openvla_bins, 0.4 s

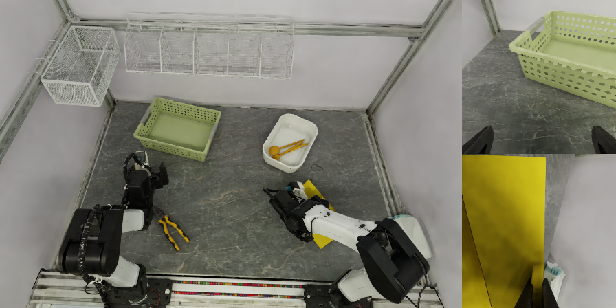R 313 167 918, 70 -19 69, 41 -68 -61, 8. L -295 46 980, -16 -58 80, 99 -11 12, 91. Camera 944, 2 -53 -85

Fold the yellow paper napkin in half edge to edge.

125 131 128 135 136 123 0 128 128 128 128 128 128 255
